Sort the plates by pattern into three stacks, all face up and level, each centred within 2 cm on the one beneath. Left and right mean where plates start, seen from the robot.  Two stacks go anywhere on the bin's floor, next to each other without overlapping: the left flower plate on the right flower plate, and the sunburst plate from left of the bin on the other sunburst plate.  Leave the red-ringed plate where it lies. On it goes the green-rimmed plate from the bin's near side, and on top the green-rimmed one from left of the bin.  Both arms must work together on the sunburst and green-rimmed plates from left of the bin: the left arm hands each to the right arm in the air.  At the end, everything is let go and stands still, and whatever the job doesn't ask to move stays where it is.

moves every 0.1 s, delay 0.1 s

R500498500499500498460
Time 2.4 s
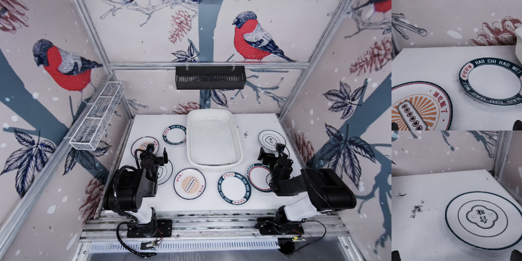C550 R611694378517519597599501483094 L448692377495517598600504505094

R500496501498501496460
R501490505494503488460
R503482509491505480479
R502481516485505470489
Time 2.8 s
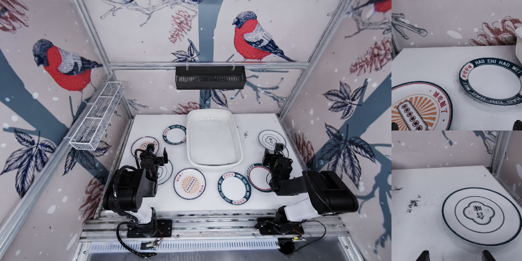C550 R611692379520522595598492482035 L448692377495517598600504505094

R504489518478506463500
R507504517470507459500
R509513514465506457500
R511522512462505457500
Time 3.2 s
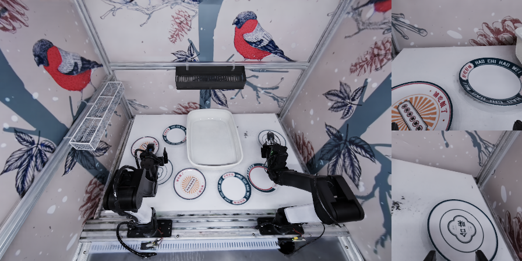C550 R610686386530528591590461482034 L448692377495517598600504505094

R511527509459503458500
R510531507458500460500
R510532506457498462500
R510536503459496467500
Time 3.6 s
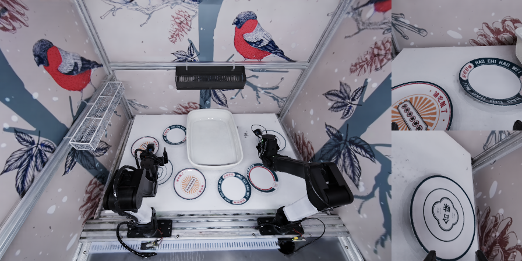C550 R612694392547547575564424508034 L448692377495517598600504505094

R510539501461495471500
R510534498469495478500
R508526497477496484500
R507513497486498490500
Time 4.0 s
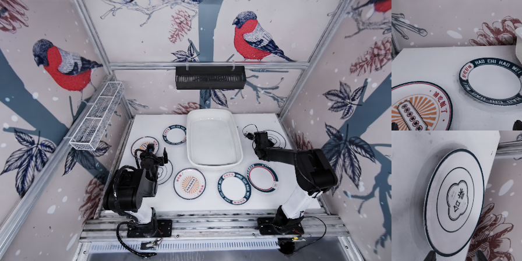C550 R614706394554558561544419537034 L448692377495517598600504505094

R505504498493500493500
R504499500496501496500
R503498500498501497500
R504498500498501497500
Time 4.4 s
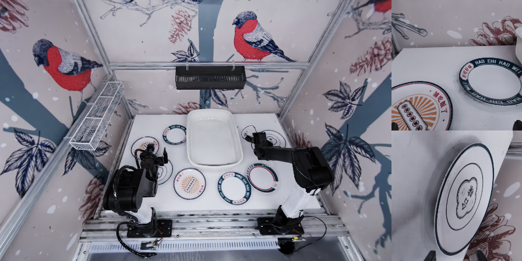C550 R614707393555559559541419542034 L448692377495517598600504505094

R503499500498501497500
R503499500
hold
hold
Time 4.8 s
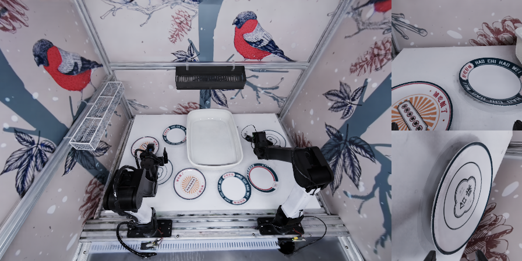C550 R615706393557558558539419543034 L448692377495517598600504505094

hold
hold
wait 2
R500513501 L500498499500500499500
R501525502 L499496498499500498500
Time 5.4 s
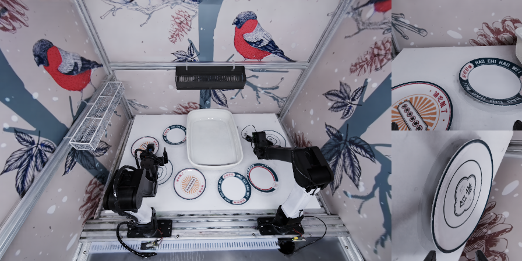C550 R615707393558558557539419543034 L448692377495517598600504505094

R502531503 L497492494497500495500
R502529502 L496489491496500492500
R503522502 L494491485492500486460
R503517503504500502500 L493499481487500481460
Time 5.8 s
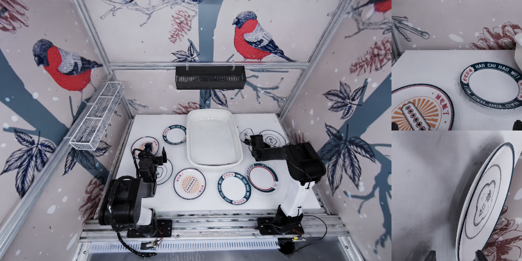C550 R615716394558559556538420546034 L446687375494517598600500506085

R504510504503500502500 L492506477483501477460
R505509502 L493511475480502473479
R508508503 L494518470477502468488
R511506506 L496522465475503465500
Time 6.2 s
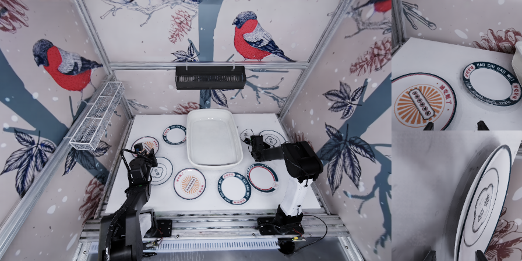C550 R616717396559556558539417541034 L441683368494526597598482511035

R512506509 L497526459474504460500
R511505510498498502500 L499527455473505456500
R506505508499497502500 L504529452473505453500
R503504506499497502500 L511528451475507452500
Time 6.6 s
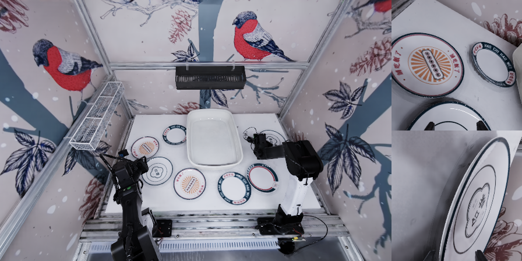C550 R621717399560557557539418541034 L431688355502548588583450525034

R500503504499497502466 L516529451477507451500
R499503503499498502466 L519533452478508451500
R499500503500498502487 L524531459482508455500
R499498502 L526525467487507460500
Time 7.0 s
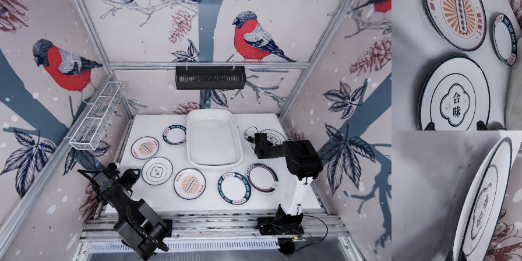C550 R622717400559557557539418543004 L428699342522563575557429543034

R497492502 L526516480493506471500
R495486501 L521507491498504480500
R487469501501496502497 L516498498502503487500
R479453501502494502497 L512494500503502490500
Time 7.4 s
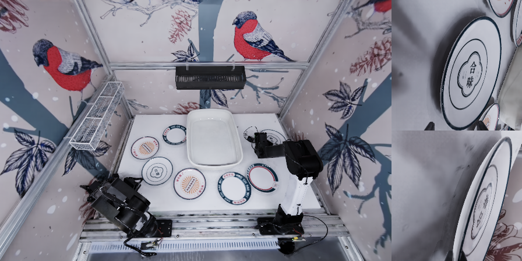C550 R622716399559559555538419545004 L432709335541563565539423550034

R463437506504488501497 L510492500503501491500
R447425514508482501497 L510491500503501492500
R433428519509476501497 L509491500503500492500
R427437518508473501497 L509491501502500492500
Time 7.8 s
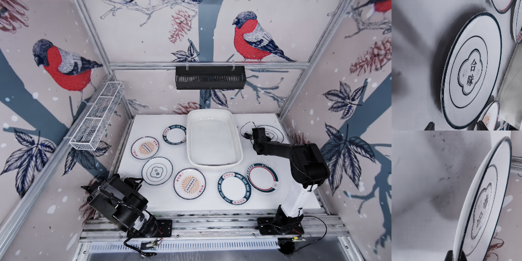C550 R611703401553558562532419549004 L432709335543563565539422549034

R423450518506471501497 L508492501502500493500
R420457518505469501497 L506494500501500494500
R417461519504468502497 L504497500500500496500
R415464521504467503497 L503499499
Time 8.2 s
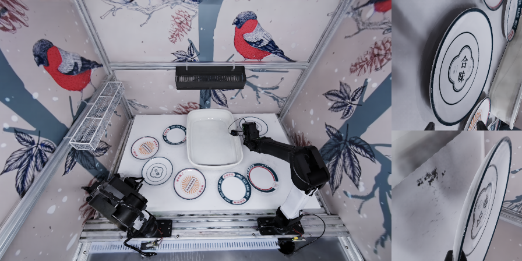C550 R584691407529558576514418556004 L434707336547558567534419548034

R413474522502467504497
R411487522500467504497
R412505520497469503497
R414514519497471503497
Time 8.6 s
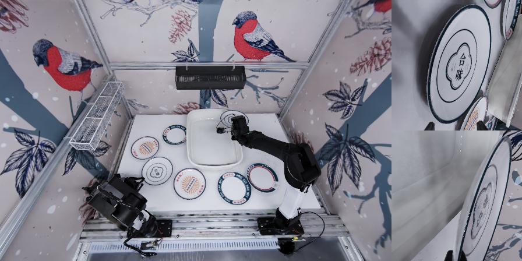C550 R558688414504559580498420560004 L434707335547558566533419548034

R429522517499478503497
R444526516501484504497
R465518513503491504497
R476506515506494506497
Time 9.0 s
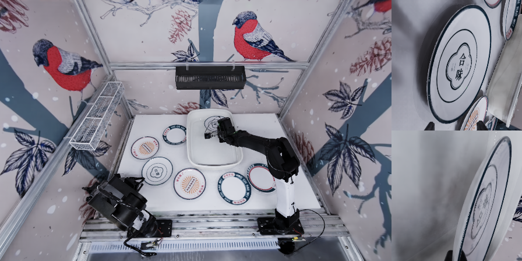C550 R543702416493566574486425565004 L434707335547558566533419548034

R483487514509496507497
R484474515511497509497
R485470514511498509497
R486473512510498508497
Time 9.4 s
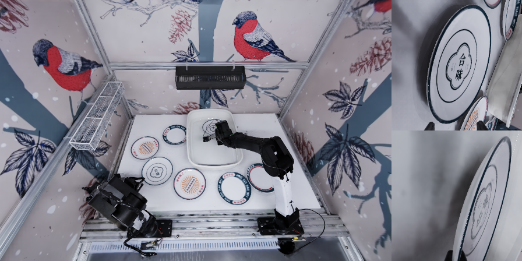C550 R541708417492568573484427566004 L434707335547558567533419548034

R487474511509498507497
R487475510508498507497
R488476509508498507497
R490480507506498506497
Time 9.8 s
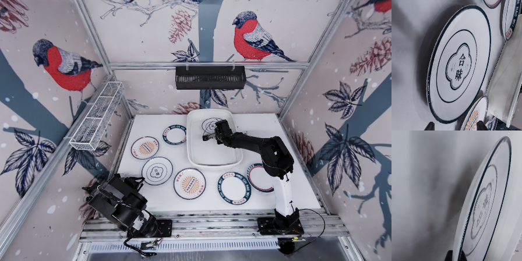C550 R540706418490565575486424564004 L434707335547558567533419548034

R493485504505499504497
R496488502503499502497
R498491501
R499492500
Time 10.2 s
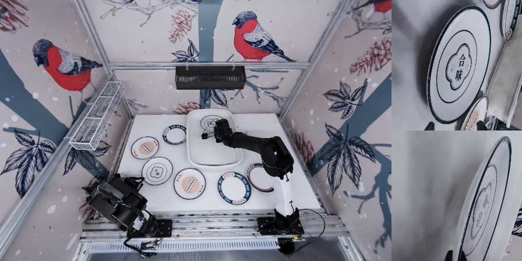C550 R538703420486562578488421560004 L434707336547558567533419548034

R500493500
R500493500
R500494500
R500494500
R500495500
R501497500
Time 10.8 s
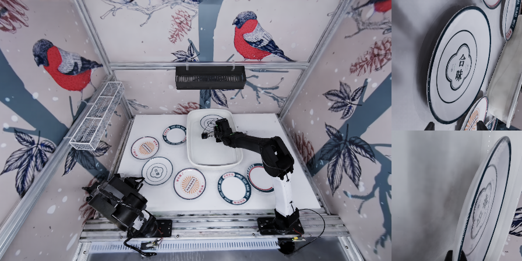C550 R538702420486561578488421560004 L434707336547558567533419548034

hold
R501502499
R501503499
R501503499
R501503499
R501503499
R501503499
R501503499
R501503499
R501512498 L497513501
R502522498 L495525501
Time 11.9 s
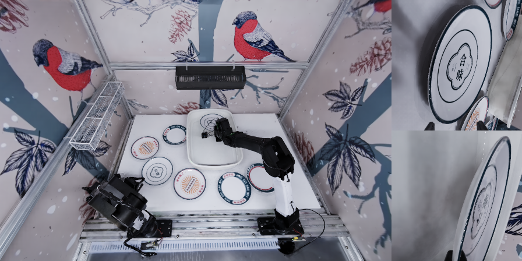C550 R538701420486560579488420559004 L434707335547558567534419548034

R503535497 L497530503
R503548496 L497528504
R504551496 L495518506503500503500
R503552498 L495513507502500503500
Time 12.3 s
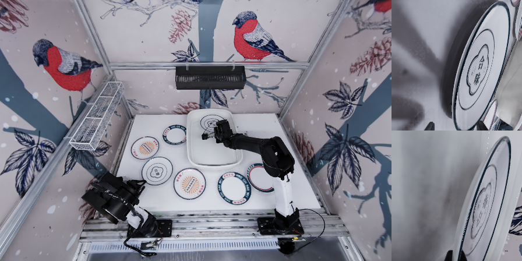C550 R538705420485559579489419558004 L434716335547558566531419549034

R503546498 L498507508
R503538498 L501503508
R503527498498501499514 L505501511
R504520498498501499508 L508501513
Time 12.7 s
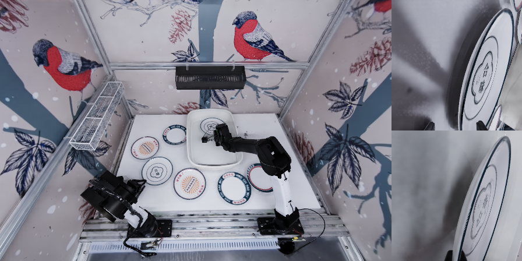C550 R538710420485559580489419557006 L435717338547558567533419548034

R505521494497501499512 L509501515
R506523489496501498500 L507500516
R507523485496501498500 L503500514
R507522481495500498500 L501500511
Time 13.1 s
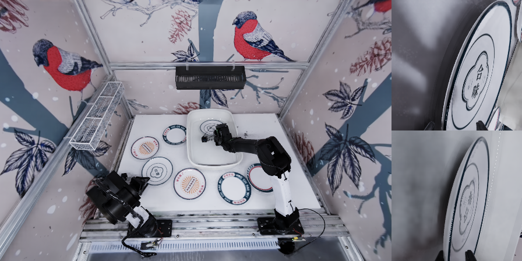C550 R538711419485558580489419557018 L439717341548558566534419547034

R506512479496500498500 L498500507501497501466
R505500479 L497499505501498501466
R505485468498501500516 L497498504501499501486
R508477456498501500516 L497497504
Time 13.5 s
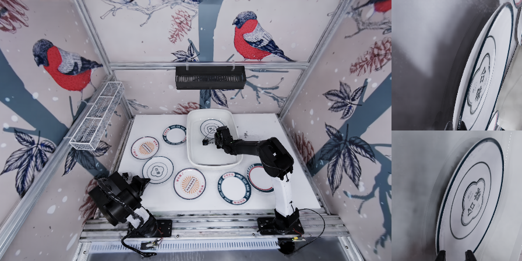C550 R539709415484559579488419558022 L439717342547558566532419549005

R511474439496502499508 L497491505
R513475429495503498500 L497484505
R516482422493503496500 L501465510
R518489419492504495500 L504446515
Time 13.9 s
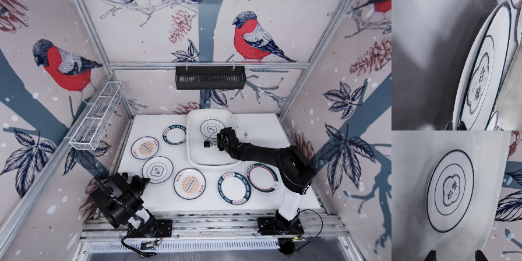C550 R538688395480553582490415552034 L439715342546560565532420551005

R522500416491505494500 L517433528503501500496
R525508414490505493500 L527429536502500498496
R528519412490506492500 L541440543499498496496
R530525413491507491500 L543448548496493495496
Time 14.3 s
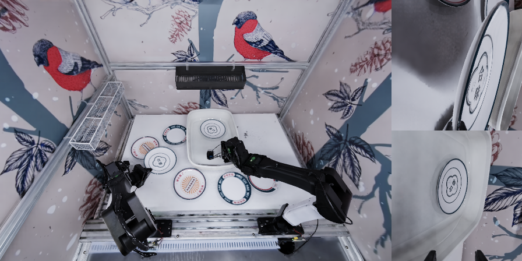C550 R540677371476552582491414551034 L446698350547560565539420546005

R534535414491508490500 L545457557496489498496
R538541416492509489500 L544458566498485501496
R542549423493510488500 L545460574501483503496
R545552429495511488500 L546462578502481503496
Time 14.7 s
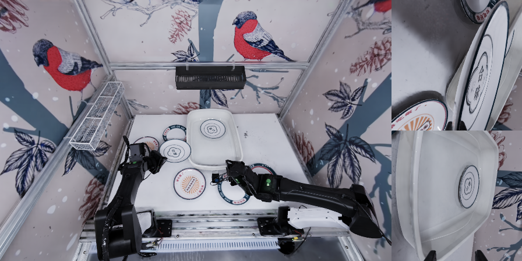C550 R543678338472554579491416554034 L469689363547568555539427556005

R547553442497512488500 L548465579504480503496
R548551453500512488500 L551467579506480503496
R548548464502513489500 L554470578507480502496
R546548469504512489500 L557472577507481501496
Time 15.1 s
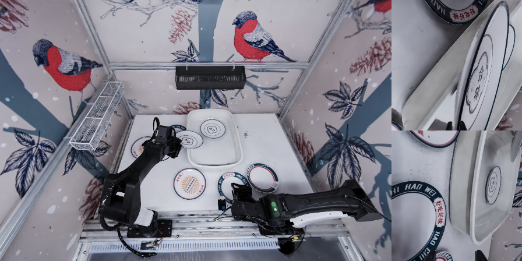C550 R548689317473560575490420559034 L489687382536575555537434566005

R544548476506512489500 L559477574507481501496
R543547481507511490500 L561481571506481500496
R538538495508510492500 L561488566506482499496
R533530505508509493500 L560493563506483499496
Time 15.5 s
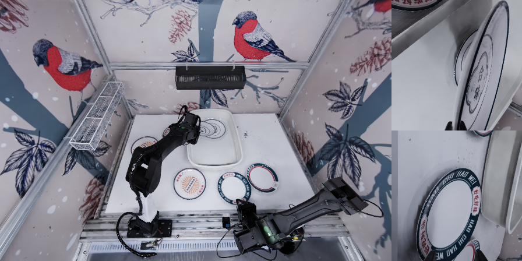C550 R554703305477561576490421560034 L511687402527577558531436571005

R527518511507507493500 L550498554506484499496
R523512511507505492500 L542501548506486499496
R521508511507503490500 L526501535506489499496
R522508511507502489500 L515499528506491499496
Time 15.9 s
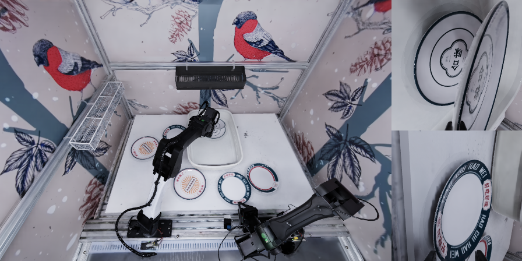C550 R555705306479561577497421562034 L527693416520578560524437574005

R522507511508501488500 L505492519507493499496
R523507512508501487500 L503485516508495498496
R520505510507501488500 L504480515509496497496
R514501508506500491500 L505479515509497497496
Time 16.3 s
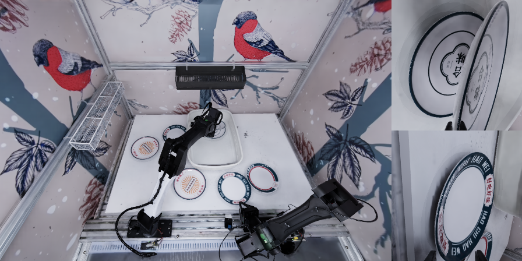C550 R559708307483560579492420559034 L527696417516579559522439576005

R508498505504500495500 L505479514509498497496
R504498504503500497500 L506479514509498497496
R502498503 L506481513508498497496
R500499502 L506484511507499497496
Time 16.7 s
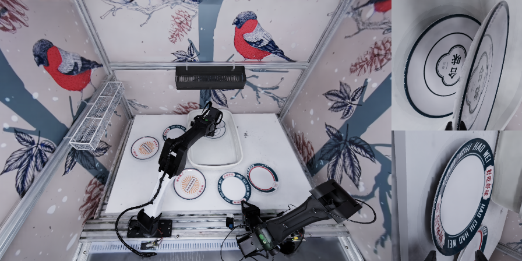C550 R561707308486558580489419557034 L527693419516577562520436574005

L505492507505500498496
L503500503
L501503500
L500505498
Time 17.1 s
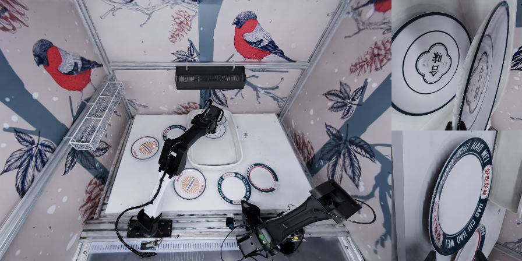C550 R561707308486557581489418556034 L529690421518573566518431570005

L499506498
L499506498
L499506498
L499505498
L499504498
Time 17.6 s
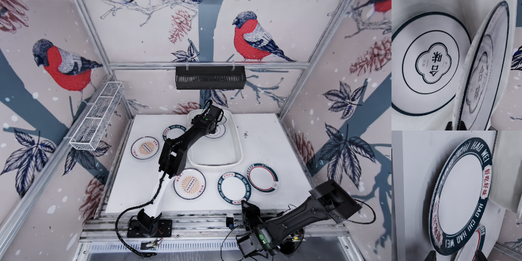C550 R561707308486557581489418556034 L529690421517573566519432571005

L500503499
hold
hold
hold
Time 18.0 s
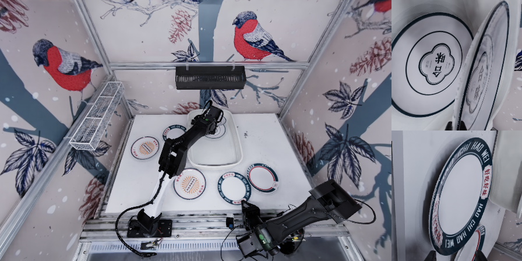C550 R561707308486557581488418556034 L528691421517573566519432571005

R499511498 L502510500
R499523496 L503520499
R499528499 L505533499
R497526500499500503500 L507539498
R494517500498500506500 L507532500
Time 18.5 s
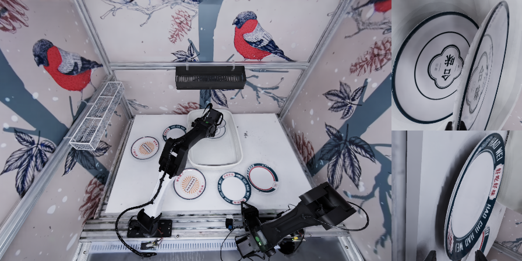C550 R562714309488556582485418555034 L529700419517575564520434572005

R493512500498500505500 L507523502
R494506503499500504500 L505509504503499498496
R496503506 L503505503
R497501510 L501504500500498499514
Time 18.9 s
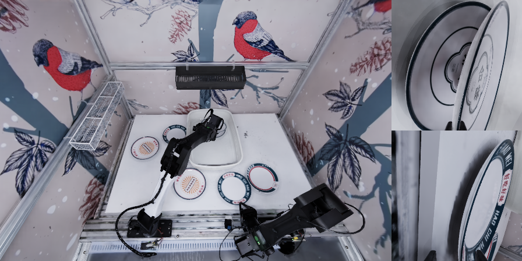C550 R560717309485556581488418555034 L531705420518574565521432571005

R496501513 L499500499499498500514
R495500515 L499501497499498500530
R494500515 L498503496499498500519
R493500510 L497504495499498500530
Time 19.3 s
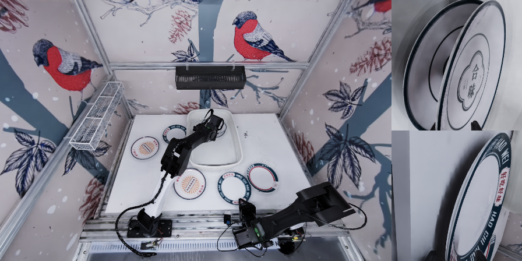C550 R561717315487556582489417555033 L531705420518573566520432570035

R492500506498498501500 L496505494498498500520
R493500502498498501467 L496503495498498500531
R494500500498499502467 L497499496499498499521
R496499499498499502487 L496492494499498499511
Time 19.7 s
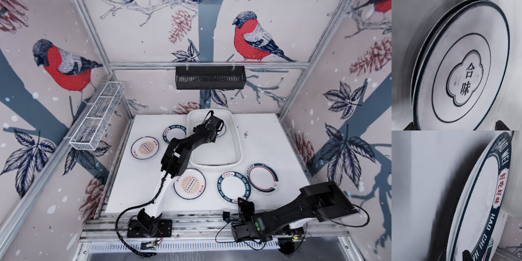C550 R560717317487556582486418555004 L531707420518573566521432570075

R496499499498500503500 L494486491
R497497496498500503500 L484469484498498500460
R499495494498500503500 L476451477499498500460
R503489488498502503497 L458437468500496499477
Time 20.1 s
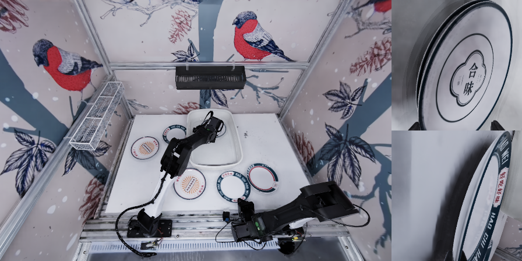C550 R560717316487557581486418555004 L530707417517574565521433571047

R507483484497504503497 L445429465503494498500
R514473483494512503497 L430442462504491498500
R523467485492520502497 L421459463504488499500
R535460494488531501497 L417478464505485499500
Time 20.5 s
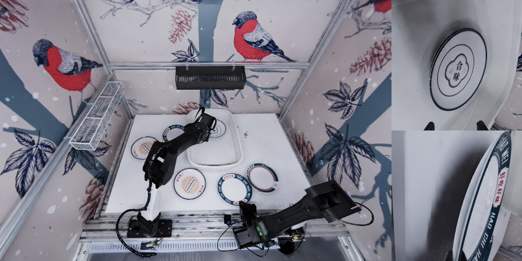C550 R561711311489561579492421560004 L511687404515571569515429569035

R545457501486540499497 L419488465506484499500
R550457514487546499497 L420494466507482499500
R552459522488549497497 L420496469509481498500
R550465533492549496497 L420500470509480498500
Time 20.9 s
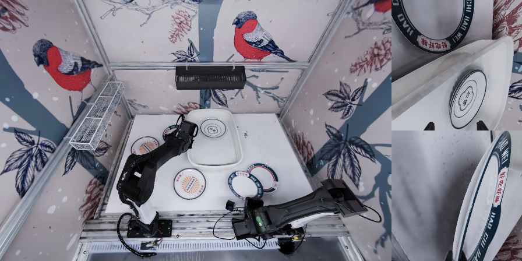C550 R570699315518572567525430567004 L486687392503568574506426567035

R544468540495547495497 L420505470508479498500
R537478545498538495497 L422511471507479499500
R530488546499529494497 L424516472507479499500
R521498534499515495497 L426524472506479499500
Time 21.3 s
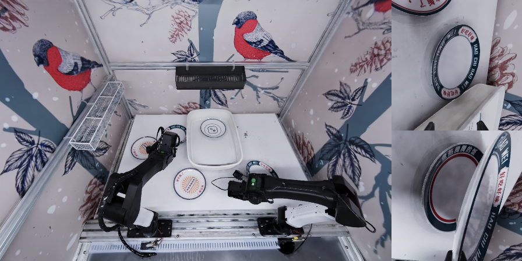C550 R582692328547574549553432552004 L463690383489563577494423563035

R511502526501504497497 L427528473505479499500
R502499516502498498497 L437529479504482500500
R500498510502497498497 L446528485505484500500
R502497506502498497497 L466522495505490500500
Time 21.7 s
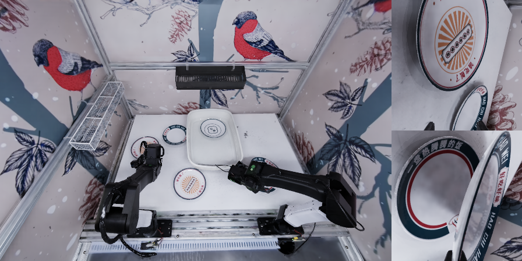C550 R585694335552574543556433548004 L438702373469561573479421557035

R503496504502498497497 L480519500503494500500
R504496503502499497497 L492508503503498500500
R504496503502499497497 L495501502
R504496502501500497497 L496501499
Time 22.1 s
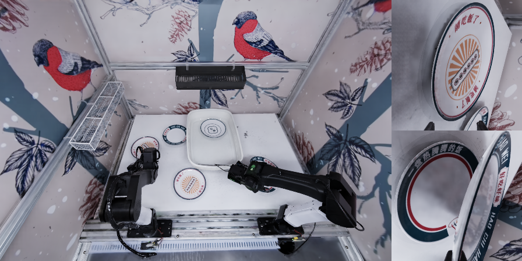C550 R585693335552573544555432548004 L434706374466558574477419553035

R503497501 L496504496
R503498500 L497507494497499499500
R502499500 L497508493496499499500
L498507494497499499500
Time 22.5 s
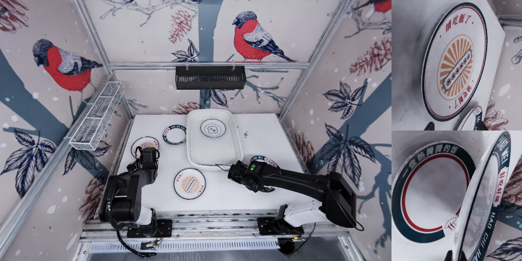C550 R586693336553572545554431547004 L433706374465557575476418552035

L500507495497500499500
L500506496
L500504498
L501502499
